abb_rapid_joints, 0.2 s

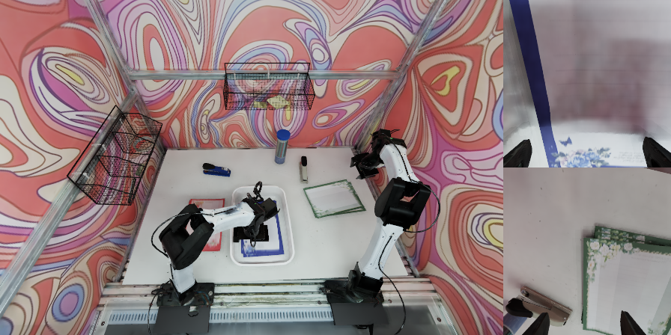R joints -17 122 114 -68 -9 59, 457 -417 137, 28 8 -96, -93 -24 -30, 59. L joints -52 104 65 -54 -2 -53, 192 70 30, 0 5 -100, 3 -100 -5, 91. Camera -123 64 882, 64 0 -77, -1 -100 0
T_ROB_R: MoveAbsJ [-16.8,122.3,113.8,-67.7,-9.4,59.3], vmax, fine, tool0;
T_ROB_R: g_MoveTo 58.9;
T_ROB_L: MoveAbsJ [-51.6,103.7,65.1,-53.6,-2.4,-52.8], vmax, fine, tool0;
T_ROB_L: g_MoveTo 90.9;

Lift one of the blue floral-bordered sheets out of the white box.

T_ROB_L: MoveAbsJ [-51.6,104.6,63.1,-51.9,-3.0,-52.7], vmax, fine, tool0;
T_ROB_L: g_MoveTo 91.4;
